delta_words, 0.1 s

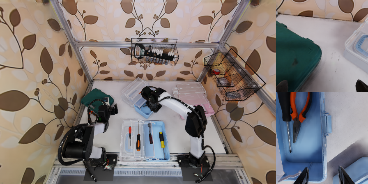R 116 758 464, 8 96 26, 73 12 -67, 40. L -227 786 506, 2 41 91, 100 -9 2, 93. Camera 882, 0 77 64, 100 0 0

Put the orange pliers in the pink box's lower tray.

R right 21 up 16 away 26 tipnear 1 tipleft 1 close 5 L right 0 tipaway 0
